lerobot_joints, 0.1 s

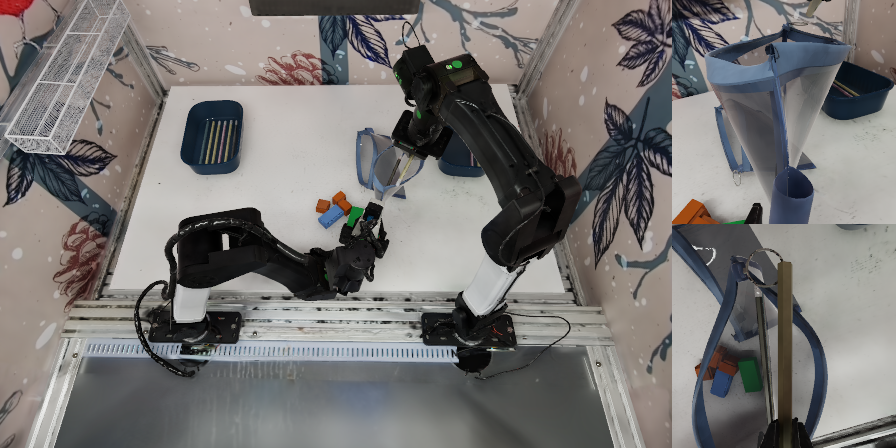R joints 25 96 104 -85 4 50, 315 -177 242, 22 3 -98, -44 -89 -12, 6. L joints -78 113 48 55 -57 -3, 232 -101 137, 93 -34 -12, -36 -93 -10, 14. Camera -198 -36 882, 47 3 -88, 1 -100 -2
{"right_j1.pos": 25.4, "right_j2.pos": 96.2, "right_j3.pos": 103.9, "right_j4.pos": -84.7, "right_j5.pos": 3.5, "right_j6.pos": 50.5, "right_grip.pos": 6, "left_j1.pos": -77.5, "left_j2.pos": 113.2, "left_j3.pos": 47.8, "left_j4.pos": 54.8, "left_j5.pos": -56.9, "left_j6.pos": -3.4, "left_grip.pos": 16}

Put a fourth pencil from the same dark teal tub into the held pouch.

{"right_j1.pos": 33.7, "right_j2.pos": 96.5, "right_j3.pos": 107.3, "right_j4.pos": -87.3, "right_j5.pos": 3.7, "right_j6.pos": 59.1, "right_grip.pos": 0, "left_j1.pos": -77.5, "left_j2.pos": 113.2, "left_j3.pos": 47.8, "left_j4.pos": 54.8, "left_j5.pos": -56.9, "left_j6.pos": -3.4, "left_grip.pos": 0}
